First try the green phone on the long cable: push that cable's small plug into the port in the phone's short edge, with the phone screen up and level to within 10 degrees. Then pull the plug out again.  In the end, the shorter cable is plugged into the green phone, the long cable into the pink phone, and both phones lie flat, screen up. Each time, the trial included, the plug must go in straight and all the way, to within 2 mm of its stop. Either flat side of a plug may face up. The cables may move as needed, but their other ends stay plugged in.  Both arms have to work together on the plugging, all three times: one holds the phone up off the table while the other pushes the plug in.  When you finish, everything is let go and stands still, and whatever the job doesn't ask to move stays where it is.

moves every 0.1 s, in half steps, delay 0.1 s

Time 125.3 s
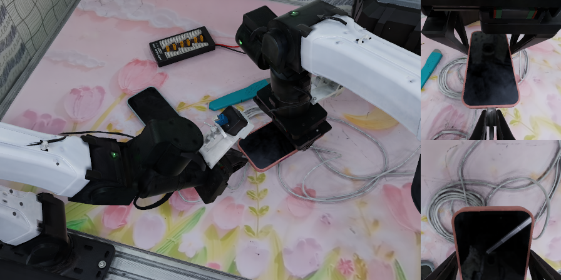C558 R535655344515599508555498417073 L512653331575551543552495414009

R515486502 L506486498
R515486502 L505486497501504496492
R514486505 L505488497
R512486505 L504488499
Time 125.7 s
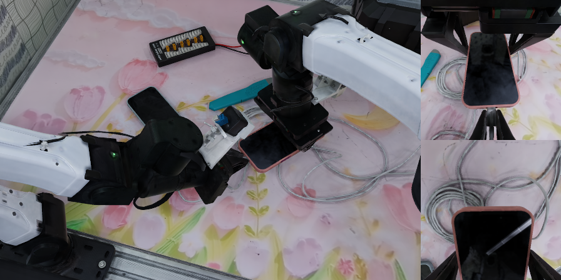C558 R535655343514599506555497417073 L513652330576550541551495414009

R512486507505500497490 L504490499
R510488508505500497490 L502492501
R510490506505500497490 L502494501
R508490506505502497490 L502494501
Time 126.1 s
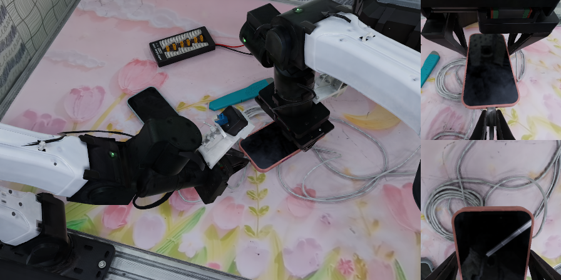C558 R535655343513599505556497417073 L513652330577550541550495413009

R508492506505502497490 L502496501
R508496506
R505498505
R505498505
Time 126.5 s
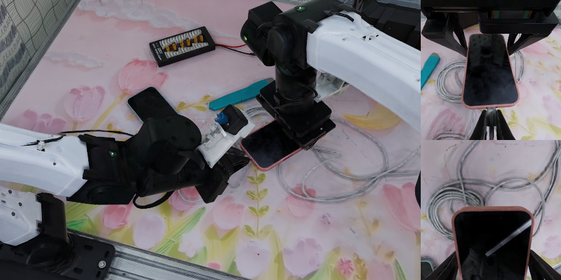C558 R535654343514599506556498417073 L513651330577549541550495413009

R505500505
R505502505
R503502503
R503502503
R503502503
R503502503
R503502503
R503502503
R503502503
R503502503
R503502503
R503502503 L498504499500500500522
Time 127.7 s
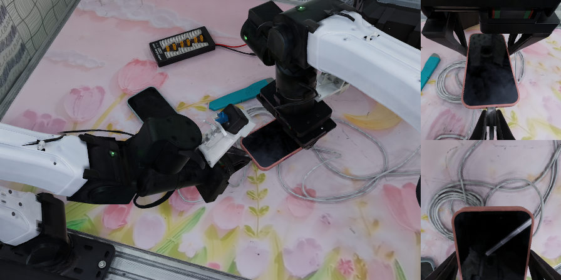C558 R535653344514599507556498417073 L513651330577548541550495413009

L498502499500500500522
L498502501500500500517
R495504495
R492504492495498505490
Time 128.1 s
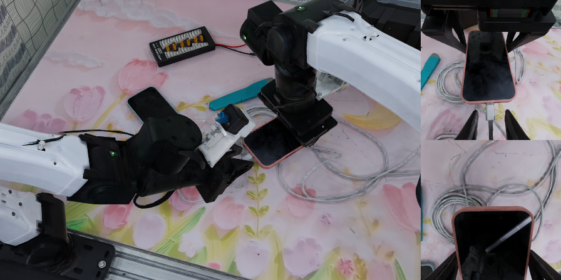C558 R537653345517598510556499417073 L513651330577549541550495413029

R492504492495498505490
R492504492495498505490 L492484494
R494504493495500503490 L485466490
R508508467497504503490 L480452489
R521512440496510501490 L483446490
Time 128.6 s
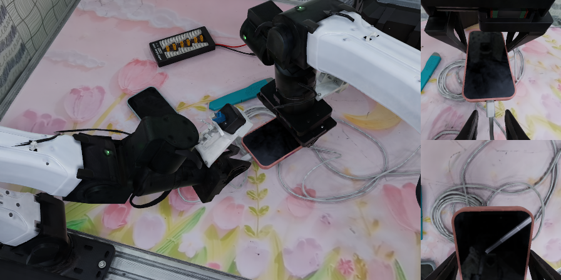C558 R536654344515598509556499417073 L511647329578548541549494413029

R533510423498514501490 L485456492
R534504425502518501490 L476460488499496504500
R528504428505518503490 L469456484497496505500
R525510429505518503490 L464446483499496502500
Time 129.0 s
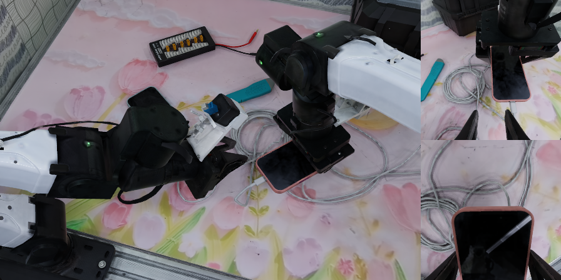C558 R544655330517598506549497413073 L509640327578547540548495413029

R523524432504516501490 L473462491499494502500
R522536434502516501490 L482488496498494507500
R520538443502514501490 L488508501498494509500
R516548450502514501490 L492504502499496504500
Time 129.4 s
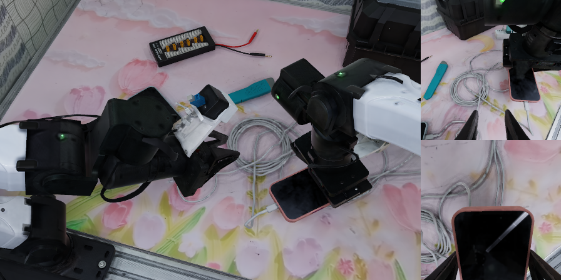C558 R548659320517598505543497410073 L506635326578547540549494413029

R513558455504512501490 L497496503
R511562458502510501490 L499492504
R510560466502508501490 L501492504
R504548478505508503490 L501490502
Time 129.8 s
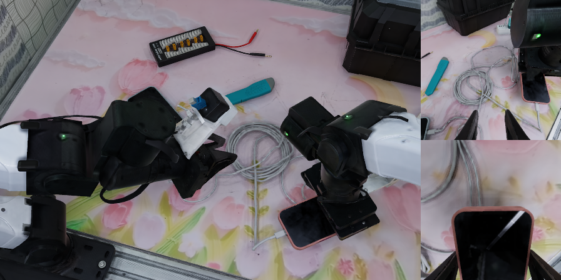C558 R553669310519598504538496407073 L506636326577549541550495413029

R500540485505506503490 L502490501
R499534488 L502492499
R497528490
R499524490
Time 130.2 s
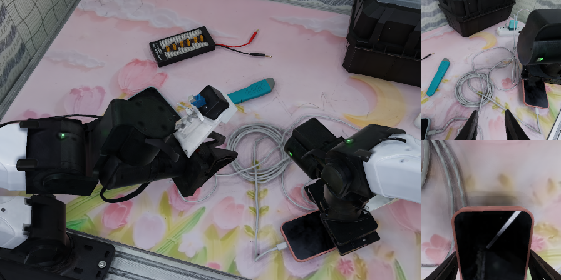C558 R554674308518598505536498407073 L506635326577549542550495414029

R498520494
R499520496
R498516499
R498518499
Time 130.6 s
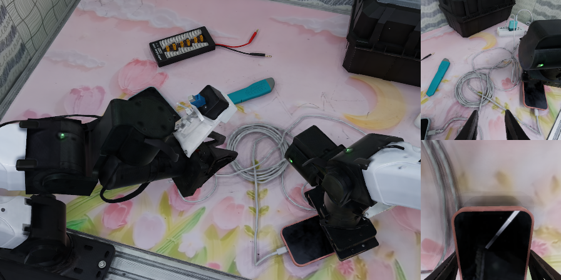C558 R554677307517598506536499407073 L506635326577548542550495414029

R498522499
R499522496
R501520496
R501516496
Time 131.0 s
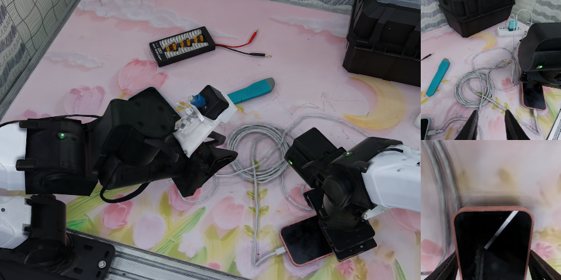C558 R554678307516599507536501407073 L506635326577548542550495414029

R501514496497502495490
R503514495497502495490
R503514495497502495490
R503510495
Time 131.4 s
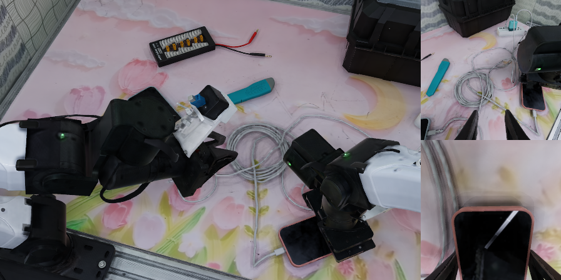C558 R553679307516598506536500407073 L506635326577548542550495414029

R503504497
R503502497
R504500499
R504500499
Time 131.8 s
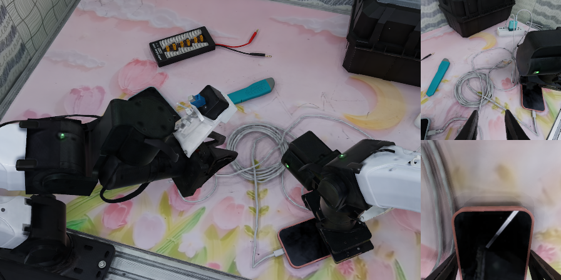C558 R553680307517598506535499406073 L506635326577548542550495414029

R504500499
R504500499
R504500499
R504500499
R504500499
R504500499
R504500499
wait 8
R504500499499500498516
R504500499499500498516
R504500499499500498515
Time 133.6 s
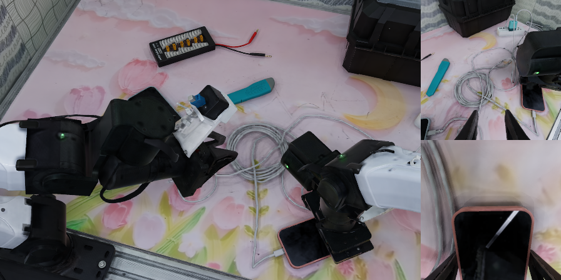C558 R554680307518598506535500406080 L506635326577548542550495414029

R495502497
R491502496495500505500
R491502496496500507500
R486476495498500507500
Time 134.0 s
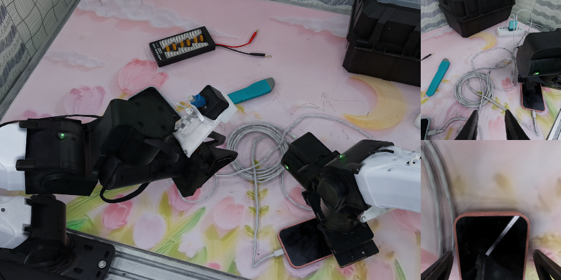C558 R555680307520598507535499406087 L506635326577548542550495414029

R482452494498500507500
R460428490500498506500
R437414488502496508500
R421414476502494506500
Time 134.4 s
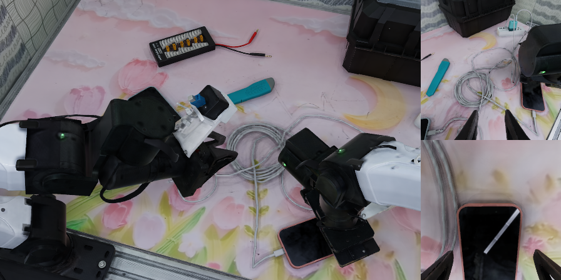C558 R550672306519598507538499408087 L506635326577548542550495414029

R420420465499496504500
R449444470
R478470481496506501500
R501490487494508500500
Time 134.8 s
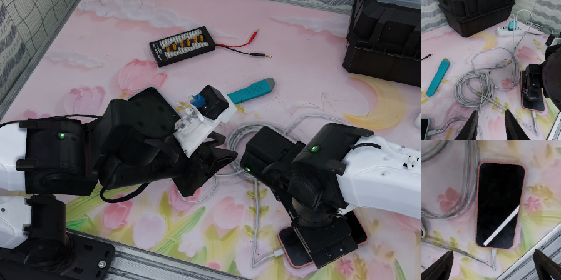C558 R540663302517598509543501410087 L506635326577548542550495414029

R500494494496506499500
R495494497497506503500
R494494500
R492494502
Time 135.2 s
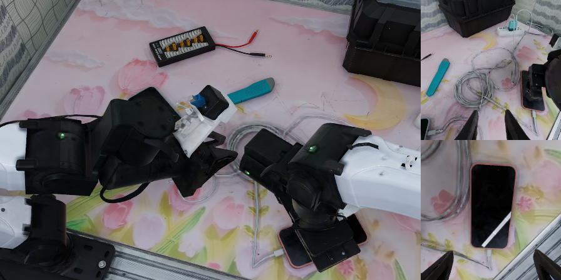C558 R541663301519598507541498409087 L506635326577548542550495414029

R495494503
R497496503
hold
hold
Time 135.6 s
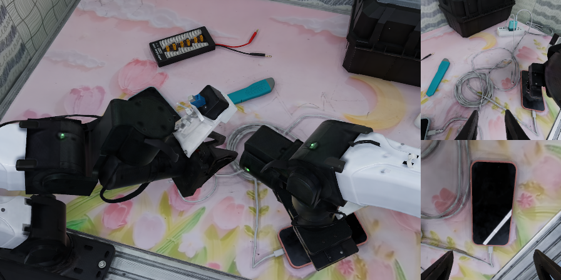C558 R540662301517598506540499408087 L506635326577548542550495414029

hold
hold
hold
hold
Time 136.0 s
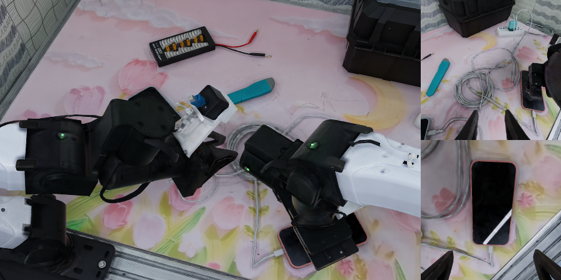C558 R540662301517598506540499408087 L506635326577548542550495414029

hold
hold
hold
hold
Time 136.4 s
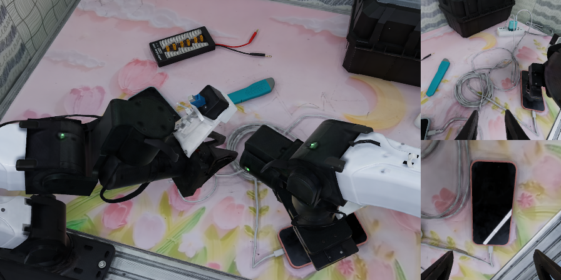C558 R540662301517598506540499408087 L506635326577548542550495414029

hold
hold
hold
hold
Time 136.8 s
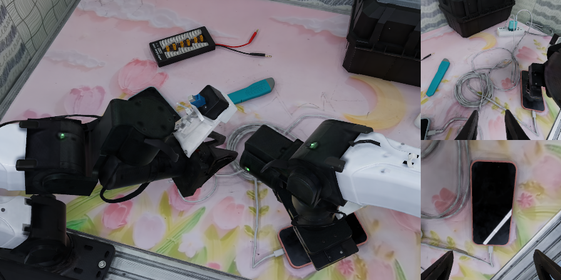C558 R540662301517598506540499408087 L506635326577548542550495414029

done
